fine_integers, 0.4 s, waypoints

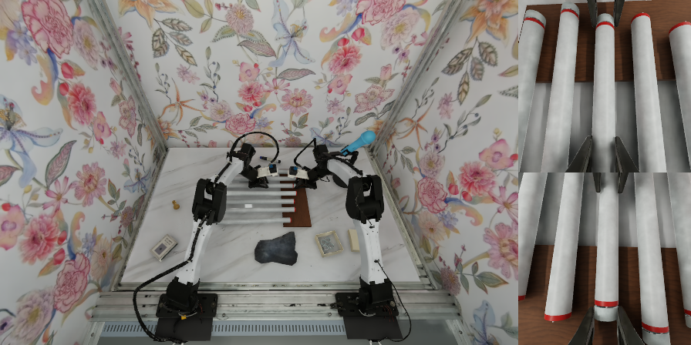R 493 -119 28, 4 61 -79, 100 0 5, 20. L 496 26 30, 1 -64 -77, -100 2 -3, 21. Camera -133 63 887, 63 0 -77, -1 -100 0
49258,-11906,2830,-18480,-18767,-6838,2020,49623,2572,2983,18001,-18569,6801,2105

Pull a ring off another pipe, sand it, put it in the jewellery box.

49333,-14017,3187,-18502,-18705,-6895,0,49418,3871,2398,18133,-18452,6581,0
